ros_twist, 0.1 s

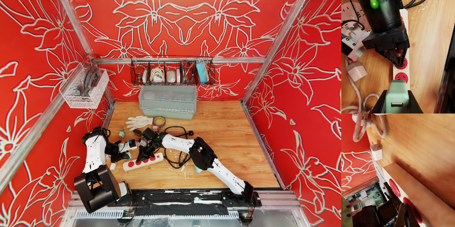R 199 271 41, -46 69 -56, 12 -58 -81, 0. L 192 313 136, 11 -44 -89, -96 -27 1, 26. Camera -128 63 883, 64 1 -77, 0 -100 -1

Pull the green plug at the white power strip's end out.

right_twist: {linear: {x: 0.002, y: 0.001, z: 0.017}, angular: {x: 0.00, y: 0.00, z: 0.00}}
right_gripper: {position: 0.000}
left_twist: {linear: {x: -0.005, y: -0.006, z: 0.023}, angular: {x: 0.02, y: -0.05, z: 0.02}}
left_gripper: {position: 0.012}
